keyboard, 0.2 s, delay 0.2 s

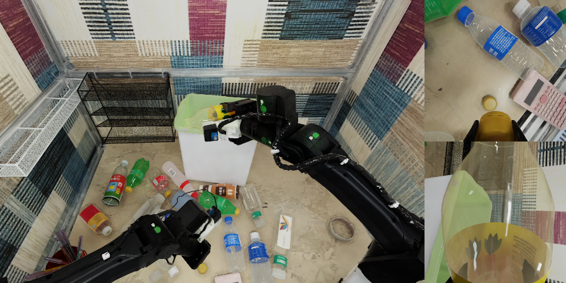R 42 367 468, -56 30 77, -7 -95 32, 53. L -17 666 222, 40 90 18, 68 -16 -72, 29. Camera 804, 1 71 70, 100 -1 0

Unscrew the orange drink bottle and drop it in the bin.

R> a6 f4 w21 x40 L> d4 f12 w1 e3 j3 x29
